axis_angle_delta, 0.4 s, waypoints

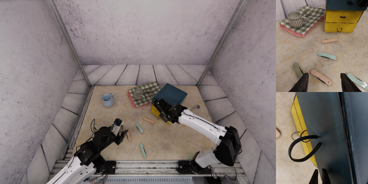R 305 -149 192, 59 -20 -78, 47 -71 53, 9. L 181 152 197, 68 -57 -46, -62 -78 4, 48. Camera -129 57 903, 66 0 -75, 0 -100 0

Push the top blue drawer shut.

right position: 0.8 -0.8 -0.3; rotation: -0.48 -0.69 0.54 1.0; gripper: 0.8
left position: 0.0 -0.1 0.1; rotation: 0.02 0.30 -0.95 0.5; gripper: 4.9
